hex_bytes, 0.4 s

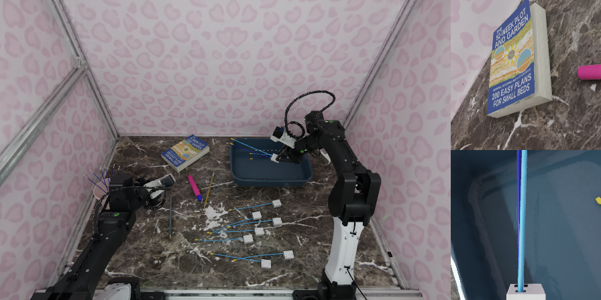R 233 719 607, -60 78 19, 36 5 93, 16. L -216 709 474, 33 45 83, 50 66 -56, 18. Camera 890, 2 75 66, 100 -3 0

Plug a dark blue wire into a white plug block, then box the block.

4BBB948866477165AFFFF4FF4D5701A5E66124CC99
